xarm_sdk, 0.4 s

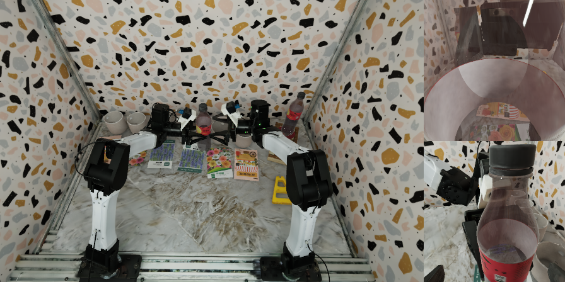R 447 -36 252, 13 98 -15, 99 -13 -3, 95. L 463 5 204, 6 -99 -12, -100 -6 2, 60. Camera -138 -24 875, 63 -1 -77, 1 -100 2
right.set_servo_cartesian([446.6, -36.4, 252.1, -168.4, -81.5, 70.8])
right.set_gripper_position(846)
left.set_servo_cartesian([463.4, 4.5, 203.5, 171.7, -83.3, -78.5])
left.set_gripper_position(539)

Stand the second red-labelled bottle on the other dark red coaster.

right.set_servo_cartesian([461.5, -13.3, 251.8, -171.9, -81.6, 71.6])
right.set_gripper_position(848)
left.set_gripper_position(336)
